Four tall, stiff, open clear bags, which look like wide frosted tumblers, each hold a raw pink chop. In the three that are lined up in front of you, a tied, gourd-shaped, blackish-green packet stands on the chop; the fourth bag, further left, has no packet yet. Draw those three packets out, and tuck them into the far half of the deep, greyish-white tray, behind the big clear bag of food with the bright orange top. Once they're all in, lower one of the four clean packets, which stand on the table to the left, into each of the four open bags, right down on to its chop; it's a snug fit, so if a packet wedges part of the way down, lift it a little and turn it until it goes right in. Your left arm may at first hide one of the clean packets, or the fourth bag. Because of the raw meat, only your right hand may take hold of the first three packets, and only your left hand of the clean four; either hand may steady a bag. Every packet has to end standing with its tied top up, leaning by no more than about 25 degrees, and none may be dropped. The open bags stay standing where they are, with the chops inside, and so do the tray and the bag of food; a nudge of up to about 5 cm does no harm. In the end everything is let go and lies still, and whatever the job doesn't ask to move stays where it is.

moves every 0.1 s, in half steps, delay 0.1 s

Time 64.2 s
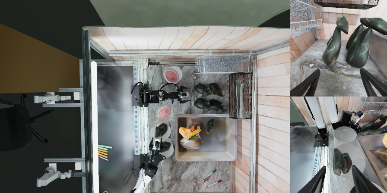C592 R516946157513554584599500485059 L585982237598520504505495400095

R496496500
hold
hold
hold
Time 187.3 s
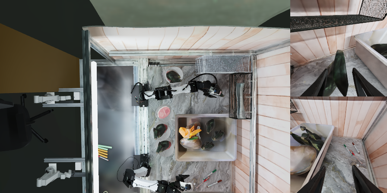C592 R578944077588544516518500402060 L636962238585536463461498408059

L518508498
L514504500
L510502502502496498482
L506496502502496498482
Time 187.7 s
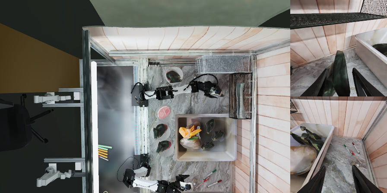C592 R578944077588544516518500402060 L638964237585537463461498408055

L506494502502496498490
L504496502
L504494502
L504496502
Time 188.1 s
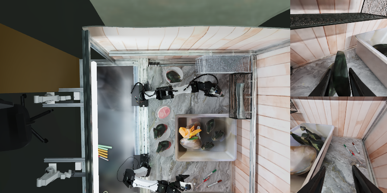C592 R578944077588544516518500402060 L638964237586537464462498408042

L504496502502498498460
L502498502502498498460
L500500500500500498474
L500500500500500500477
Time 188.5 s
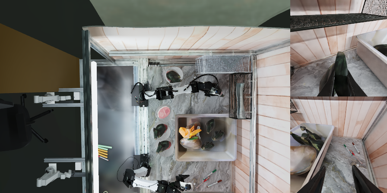C592 R578944077588544516518500402060 L639963237586536465463499407023

L500500500500500500477
L500500500500500500477
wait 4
L492474500
L484450500
L458414495502502500490
L430380489502506500490
L396354475504512500490
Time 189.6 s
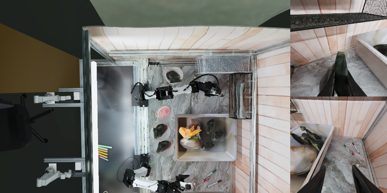C592 R578944077588544516518500402060 L637963237585539465463497407023

L414362479504512492490
L404360469506518486490
L393380457508524490490
L375392446508530496490
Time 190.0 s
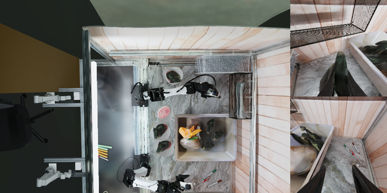C592 R578944077588544516518500402060 L626946235584541463461498408023

L363386436510534498490
L395408447508530494490
L393406441508532494490
L389402436508536492490
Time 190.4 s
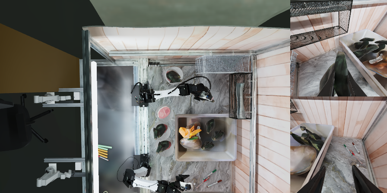C592 R578944077588544516518500402060 L611936229578545456452499412023

L371386428508538492490
L393390441506532486490
L399394445504530484490
L407410451504530488490
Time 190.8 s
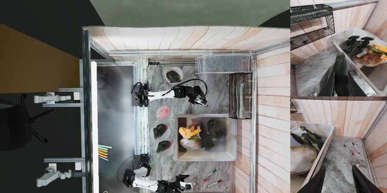C592 R578944077588544516518500402060 L598927222571548449442500419023

L403422449504530492490
L415432455502526492490
L409426453502526490490
L403422451502528488490
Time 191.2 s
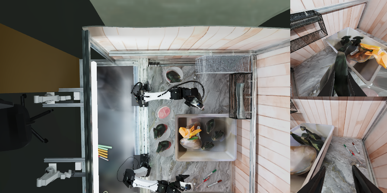C592 R578944077588544516518500402060 L590921217566550444435501424023

L395416445502530488490
L407424453502528486490
L403428453500528488490
L401432455502528490490
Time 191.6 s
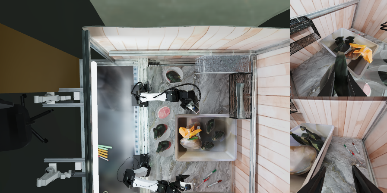C592 R578944077588544516518500402060 L580914211561551439428503430023

L393432449502530492490
L405438457500526490490
L401444457500528490490
L397450457500528492490
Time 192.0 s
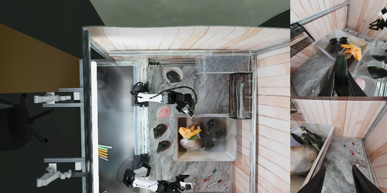C592 R578944077588544516518500402060 L571907206556552435422505437023

L389448452500530492490
L403452461498526492490
L398460465498526492490
L394468465500526492490
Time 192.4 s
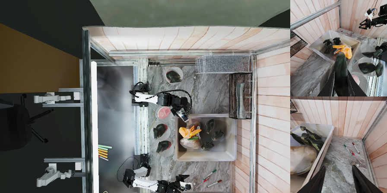C592 R578944077588544516518500402060 L561903200549553431417506445023

L385472458500528492490
L404472467500524492490
L406478477500520490490
L406486479502520492490
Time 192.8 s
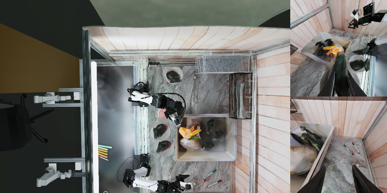C592 R578944077588544516518500402060 L548901193540553426410506456023

L400496477502522494490
L414500483502518498490
L418508489504516500490
L422512491506516500490
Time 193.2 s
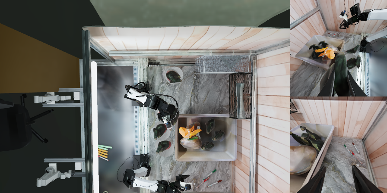C592 R578944077588544516518500402060 L535899189533553422406510466023

L420514489506518500490
L440508499504512500490
L456504505502506500490
L466504506502506500490
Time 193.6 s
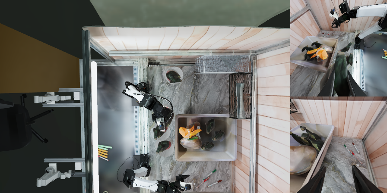C592 R578944077588544516518500402060 L524901186525556421403510476023

L474512504
L478518504
L484524506
L490518504496502494490
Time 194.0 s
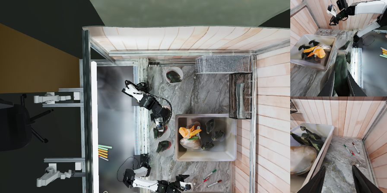C592 R578944077588544516518500402060 L521904187523559423403508477023

L496510500494502492490
L498506498494502490490
L498504498492502490490
L498504498494502490490
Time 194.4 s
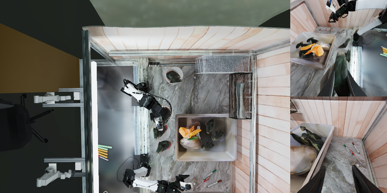C592 R578944077588544516518500402060 L521908187523560423403507477023

L496504498494502492490
L496496498494502492490
L496494498494504492490
L496490498494504492490
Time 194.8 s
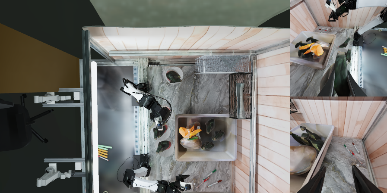C592 R578944077588544516518500402060 L521911187523560423403508477023

L496490500494504492490
L496490500494504492490
L496490500494504492490
L494490498494504492490
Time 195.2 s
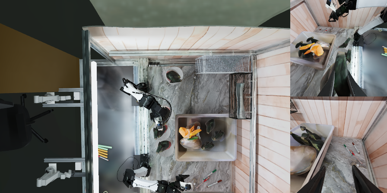C592 R578944077588544516518500402060 L521911187524559423403508477023

L494492498494504494490
L496494496496504498490
L498496496
L500498496
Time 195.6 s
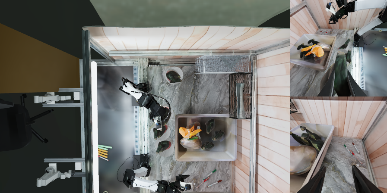C592 R578944077588544516518500402060 L520910187524557421403511478023

hold
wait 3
L502506498
L502516496
L502526496
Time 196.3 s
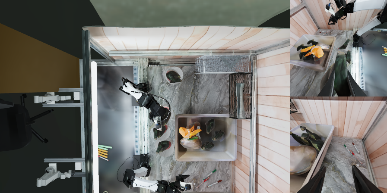C592 R578944077588544516518500402060 L520910187524556421403511478023

L502532496
L498528500
L498522502
L498522498
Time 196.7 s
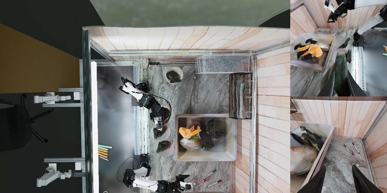C592 R578944077588544516518500402060 L521914186523557421403510479023

L500524494
L500524488
L502524486
L504524486502492498490
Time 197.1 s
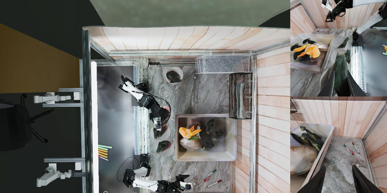C592 R578944077588544516518500402060 L519918185521556420402509481023

L506524488500490498490
L508524494500490498490
L510524500500490500490
L512524506498492500490
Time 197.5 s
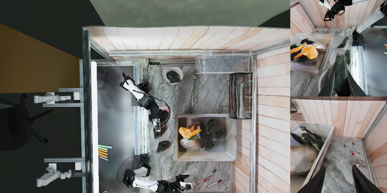C592 R578944077588544516518500402060 L518921182522557420402510481023

L510526510496494500490
L508530520490496502490
L504532526486500502490
L500534530482506502490
